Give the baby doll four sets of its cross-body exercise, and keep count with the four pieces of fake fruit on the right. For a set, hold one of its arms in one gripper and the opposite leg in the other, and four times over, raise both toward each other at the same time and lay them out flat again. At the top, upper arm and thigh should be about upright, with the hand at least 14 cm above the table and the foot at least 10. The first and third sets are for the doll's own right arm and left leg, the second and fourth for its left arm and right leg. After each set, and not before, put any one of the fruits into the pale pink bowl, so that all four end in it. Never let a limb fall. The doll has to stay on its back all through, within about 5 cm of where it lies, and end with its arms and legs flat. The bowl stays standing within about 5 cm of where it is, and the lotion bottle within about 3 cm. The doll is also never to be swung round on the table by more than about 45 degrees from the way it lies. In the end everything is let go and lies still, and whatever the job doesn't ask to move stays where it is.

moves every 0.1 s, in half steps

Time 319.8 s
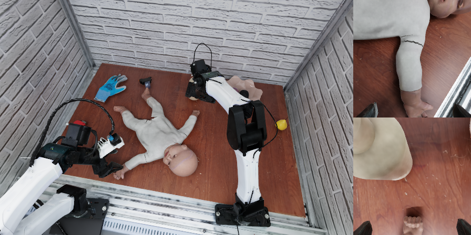C556 R531685406506588547597507475082 L446683323559578521547488412073

R404464506510454513500
R403464508512454512500
R400466512513452514500
R400474512511452515500
R402482511508452514500
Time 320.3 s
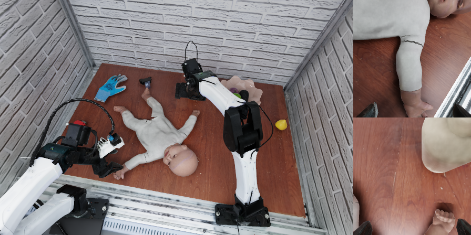C556 R514682405486587547599514503082 L446683323559578521547488412073

R401492509508454512500
R399496506505452511500
R401496503505452511500
R402494502505452511500
R407496498503452512500
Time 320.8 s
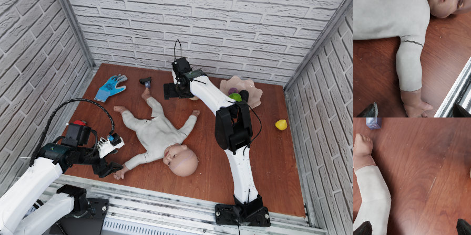C556 R497682406470585542594519528082 L446683323559578521547488412073

R412498495502454510500
R421498494502458510500
R432500491501464508500
R452498491501472506500
R458496495501476506500
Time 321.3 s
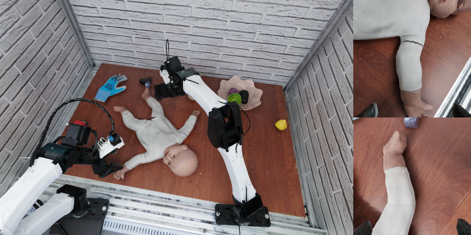C556 R486683406459584535586523545082 L446683323559578521547488412073

R462496497501478506500
R462496499502480505500
R463498495500480504500
R464498492500482504500
R464498494500482504500
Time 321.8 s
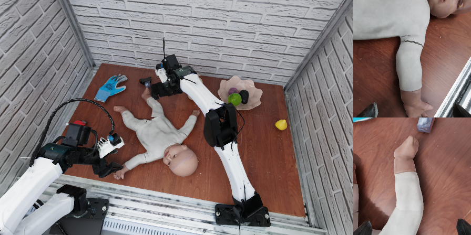C556 R481682407455583532582525551082 L446683323559578521547488412073

R466500493500482504500
R471500493500484504500
R477502493500486504500
R483502490499488503500
R484498494502490504500
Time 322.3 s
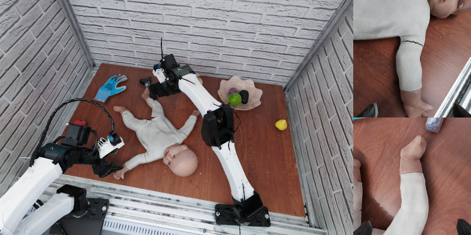C556 R479682406453583529580525554082 L446683323559578521547488412073

R483496497502492504500
R483498497502492504500
R486498498502494504500
R490500498
R496500500
